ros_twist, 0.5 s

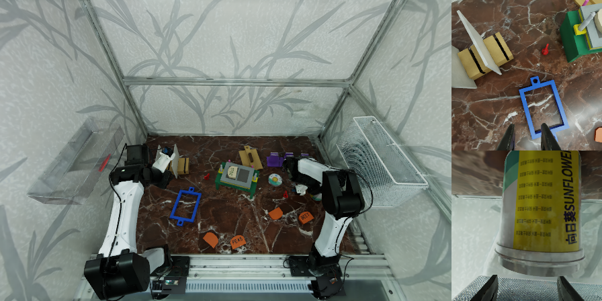R 313 -410 112, -3 -89 -46, 100 -1 -4, 56. L 288 294 232, 51 -25 -82, -44 -90 0, 25. Camera -115 62 886, 64 -1 -77, 0 -100 1

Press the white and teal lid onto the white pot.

right_twist: {linear: {x: 0.051, y: 0.120, z: 0.075}, angular: {x: 0.54, y: -0.48, z: -0.39}}
right_gripper: {position: 0.056}
left_twist: {linear: {x: 0.000, y: 0.000, z: 0.000}, angular: {x: 0.00, y: 0.00, z: 0.00}}
left_gripper: {position: 0.025}
